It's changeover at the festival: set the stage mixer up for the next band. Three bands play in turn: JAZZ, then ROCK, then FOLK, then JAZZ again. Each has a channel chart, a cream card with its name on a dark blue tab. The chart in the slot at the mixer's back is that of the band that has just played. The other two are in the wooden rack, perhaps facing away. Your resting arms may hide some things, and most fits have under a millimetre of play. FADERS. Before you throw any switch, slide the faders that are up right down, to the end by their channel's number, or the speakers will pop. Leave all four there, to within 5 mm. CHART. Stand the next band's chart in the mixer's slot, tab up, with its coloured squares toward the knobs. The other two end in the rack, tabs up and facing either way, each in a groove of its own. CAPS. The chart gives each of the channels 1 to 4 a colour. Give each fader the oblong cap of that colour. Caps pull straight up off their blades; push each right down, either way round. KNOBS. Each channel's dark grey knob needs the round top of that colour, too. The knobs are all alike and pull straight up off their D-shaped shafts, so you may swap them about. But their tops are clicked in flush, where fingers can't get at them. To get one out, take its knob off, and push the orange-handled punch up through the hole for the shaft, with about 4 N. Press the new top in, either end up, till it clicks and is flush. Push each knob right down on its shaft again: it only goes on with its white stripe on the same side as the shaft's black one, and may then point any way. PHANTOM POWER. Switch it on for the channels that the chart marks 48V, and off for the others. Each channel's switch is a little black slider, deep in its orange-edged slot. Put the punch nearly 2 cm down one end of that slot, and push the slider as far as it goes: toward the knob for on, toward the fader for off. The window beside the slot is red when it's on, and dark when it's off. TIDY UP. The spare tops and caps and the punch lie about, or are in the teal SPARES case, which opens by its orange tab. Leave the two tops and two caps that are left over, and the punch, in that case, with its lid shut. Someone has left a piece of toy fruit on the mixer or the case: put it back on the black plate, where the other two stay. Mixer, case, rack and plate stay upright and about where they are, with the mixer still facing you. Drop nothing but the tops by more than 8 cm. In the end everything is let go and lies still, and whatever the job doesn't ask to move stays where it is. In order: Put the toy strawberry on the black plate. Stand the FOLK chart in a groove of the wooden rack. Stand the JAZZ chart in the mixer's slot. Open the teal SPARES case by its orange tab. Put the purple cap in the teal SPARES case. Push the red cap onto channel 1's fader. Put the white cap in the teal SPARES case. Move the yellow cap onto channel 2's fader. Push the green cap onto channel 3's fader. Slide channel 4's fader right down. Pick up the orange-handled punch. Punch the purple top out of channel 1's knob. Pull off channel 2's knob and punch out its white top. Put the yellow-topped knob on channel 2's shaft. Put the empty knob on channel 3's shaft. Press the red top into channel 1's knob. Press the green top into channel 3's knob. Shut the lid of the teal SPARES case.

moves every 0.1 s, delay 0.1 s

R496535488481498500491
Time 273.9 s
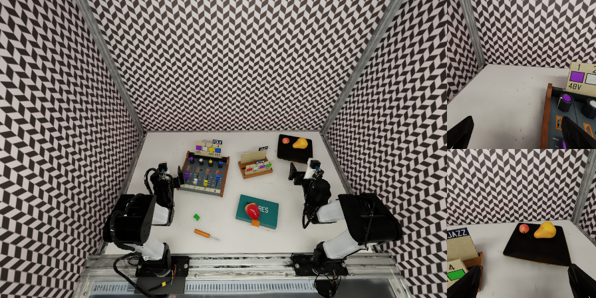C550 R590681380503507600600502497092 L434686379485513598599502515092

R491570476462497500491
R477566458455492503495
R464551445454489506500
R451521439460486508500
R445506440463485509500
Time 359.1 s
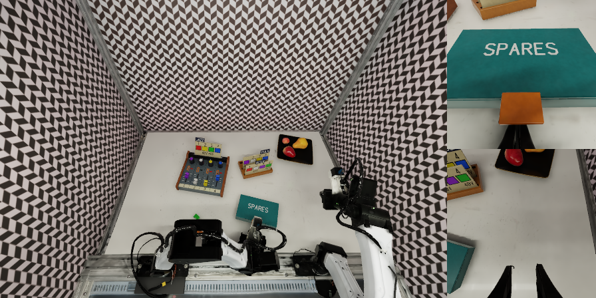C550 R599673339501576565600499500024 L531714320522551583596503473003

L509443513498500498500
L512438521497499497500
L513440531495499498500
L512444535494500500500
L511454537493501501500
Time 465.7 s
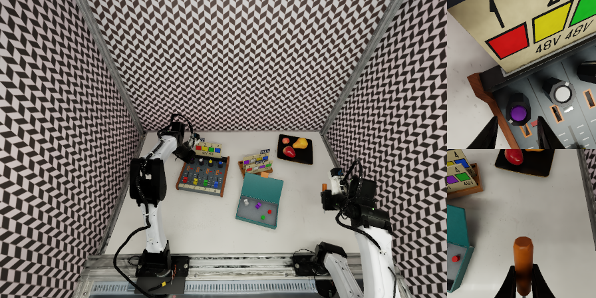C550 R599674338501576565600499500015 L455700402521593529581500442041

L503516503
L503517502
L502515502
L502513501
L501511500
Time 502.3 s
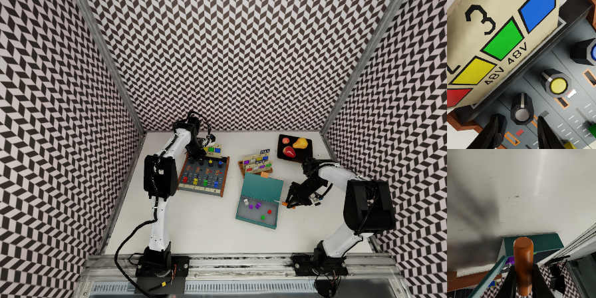C550 R570703339451584478505478403015 L468698402517597517559503420041

L501525496495501501500
L500522495495501501500
L500520496496501501500
L500518496496501500500
L500518496496501500500
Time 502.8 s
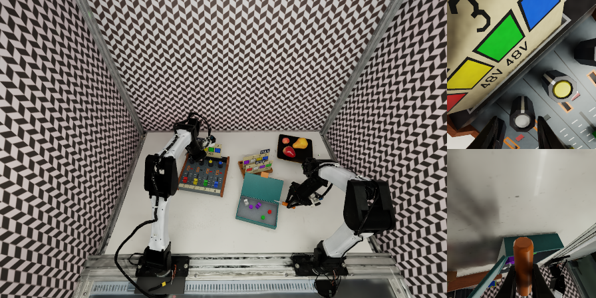C550 R570703339451584478505478403015 L468701402517597516559503419041

L500517495496501500500
L501512495497501500500
L501505498
hold
L501498501
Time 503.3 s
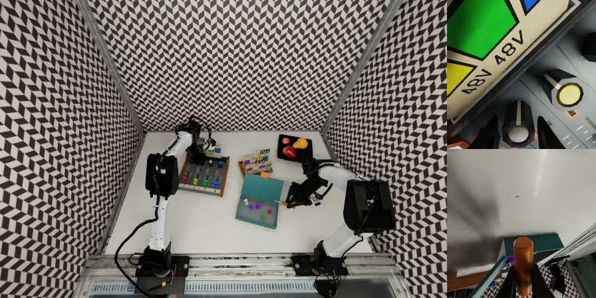C550 R570703339451584478505478403015 L468705400517598512559500419041

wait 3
L501499500500500500460
L500499500500500500460
L500499501500500500474
L499499501500500500474
L500499501500500500474
L500495502501500500490
L501492503
L501486503
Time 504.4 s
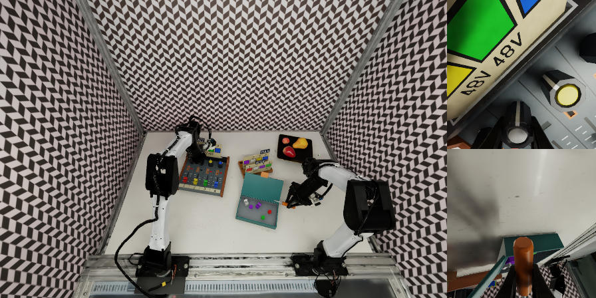C550 R570703339451584478505478403015 L468705400517598512558500419027

L500480503502500500490
L499481501
L499484499500499500490
L498488497
L499489497
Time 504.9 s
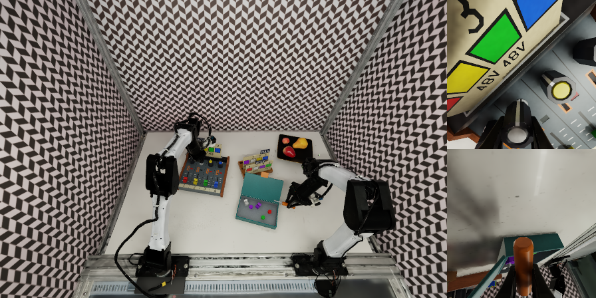C550 R570703339451584478505478403015 L469701401517598513558501419027

L499494497
L499496496
L499496498
L499496498
L499496499
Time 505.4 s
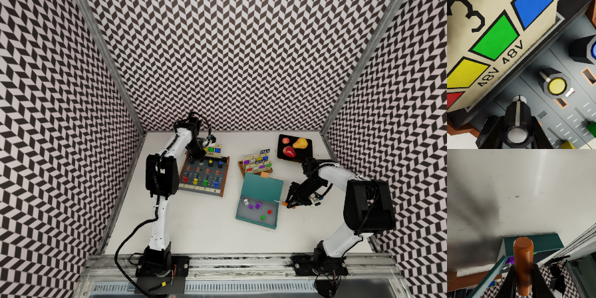C550 R570703339451584478505478403015 L469700401517598512558500419027

L499496500
L500496500
L500497501
L500497500
L500497500
L500497500
L500497500
L499498500
L500498500
L500498500
L500498500
L499498500
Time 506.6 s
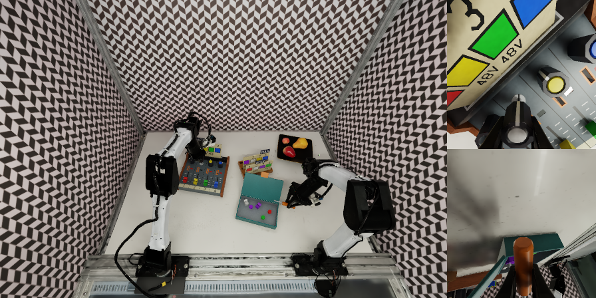C550 R570703339451584478505478403015 L468699401517598512559500419027

L499498500
L500498500
hold
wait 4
R496495493492497497490 L502496501502501499490
R492491485483494494490 L505491502504501498490
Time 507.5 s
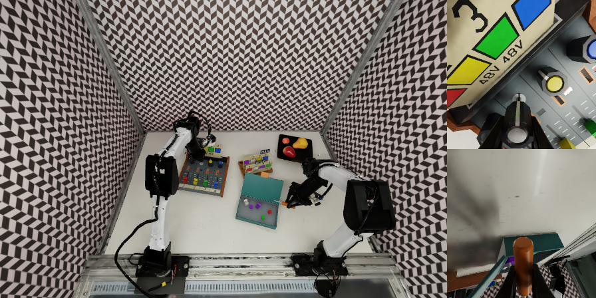C550 R570703339451584477505477403015 L468698401517598513559500419027

R484488488479492491490 L519478500512502492490
R479488491479490489490 L533466499518504485490
R483490492484494491490 L551460484522507478490
R490491491488498493490 L564456477524509472490
R498494489492501494490 L570462468523512468490
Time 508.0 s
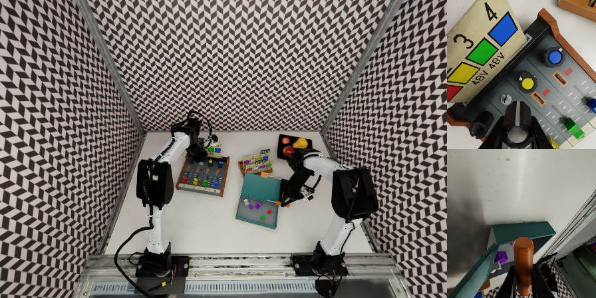C550 R562700338461581457514459410015 L478689392531591527555505417027

R501496492494501495490 L573465468522513465490
R501498495496500496490 L573469468521516464490
R501498496497500497490 L575468466521518463490
R501499497497500497490 L575467464520520462490
R501499497497500497490 L574464461520522461490
